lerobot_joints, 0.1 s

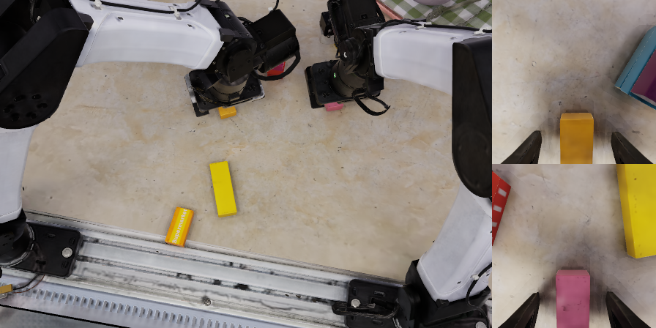R joints 25 107 61 -25 0 2, 358 -148 16, 31 13 -94, 37 -93 -1, 64. L joints -48 121 83 -47 -20 -76, 314 41 20, 32 16 -93, 47 -88 1, 65. Camera -111 -66 717, 40 6 -92, 17 -99 1
{"right_j1.pos": 25.1, "right_j2.pos": 107.1, "right_j3.pos": 60.6, "right_j4.pos": -25.3, "right_j5.pos": -0.4, "right_j6.pos": 2.0, "right_grip.pos": 71, "left_j1.pos": -48.2, "left_j2.pos": 120.7, "left_j3.pos": 82.5, "left_j4.pos": -46.8, "left_j5.pos": -20.0, "left_j6.pos": -76.0, "left_grip.pos": 72}

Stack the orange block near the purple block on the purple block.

{"right_j1.pos": 25.1, "right_j2.pos": 107.1, "right_j3.pos": 60.6, "right_j4.pos": -25.3, "right_j5.pos": -0.4, "right_j6.pos": 2.0, "right_grip.pos": 72, "left_j1.pos": -48.4, "left_j2.pos": 120.5, "left_j3.pos": 82.0, "left_j4.pos": -47.0, "left_j5.pos": -18.9, "left_j6.pos": -75.7, "left_grip.pos": 73}
